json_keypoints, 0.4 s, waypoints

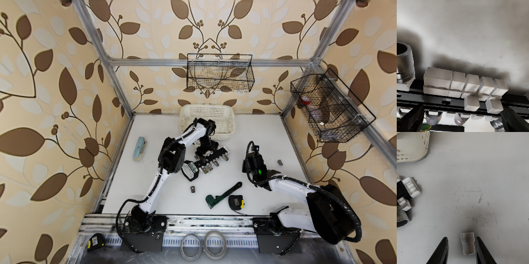R 307 -225 68, 74 -4 -67, -9 -99 -5, 30. L 363 -6 33, -22 -22 -95, 74 -67 -2, 89. Camera -137 43 890, 62 2 -78, 1 -100 -1
{"right": {"points": [218.0, -220.5, 148.9, 308.9, -200.5, 69.2, 304.2, -250.0, 66.9]}, "left": {"points": [389.5, 20.4, 147.4, 403.2, -42.2, 32.3, 322.5, 30.8, 34.4]}}

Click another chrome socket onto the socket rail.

{"right": {"points": [204.3, -226.0, 135.9, 290.3, -210.2, 50.1, 284.9, -259.6, 50.0]}, "left": {"points": [387.3, 16.7, 129.9, 397.6, -45.3, 13.8, 317.6, 29.8, 18.6]}}
